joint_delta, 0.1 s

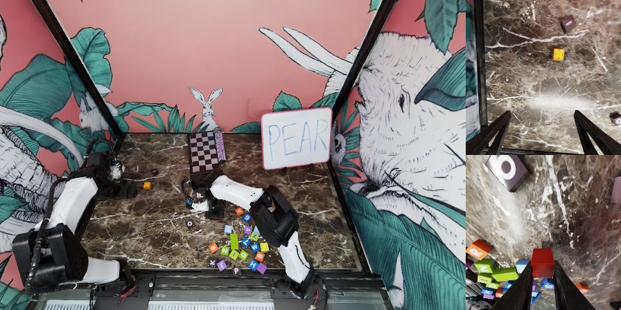R joints 50 119 91 -64 1 -34, 247 -7 50, -1 -2 -100, 100 -9 -1, 29. L joints 14 82 62 -53 2 6, 296 366 127, 28 3 -96, 11 -99 0, 93. Camera -111 -73 895, 62 1 -78, 1 -100 0

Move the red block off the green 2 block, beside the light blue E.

R496505484528500487490
